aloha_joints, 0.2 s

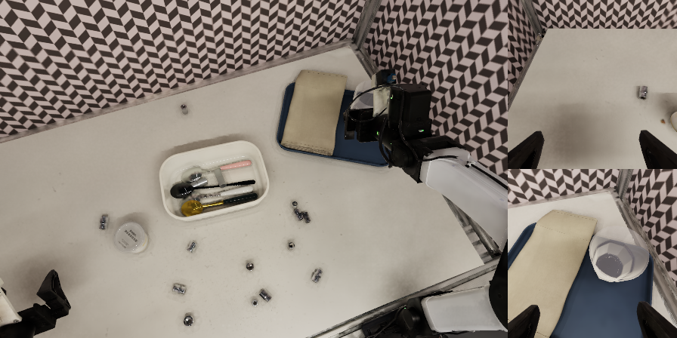R joints -11 93 56 -3 2 2, 440 -398 122, 73 -18 -66, -24 -97 0, 89. L joints 24 67 22 14 21 12, 327 381 113, 88 -1 -48, 0 -100 0, 89. Camera 142 1 766, 37 -15 -92, -35 -94 1
[0.422, 1.161, 0.386, 0.244, 0.370, 0.206, 1.00, -0.191, 1.623, 0.976, -0.060, 0.036, 0.039, 1.00]

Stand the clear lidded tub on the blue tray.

[0.422, 1.161, 0.386, 0.244, 0.370, 0.206, 1.00, -0.079, 1.523, 0.904, -0.066, 0.101, 0.100, 1.00]
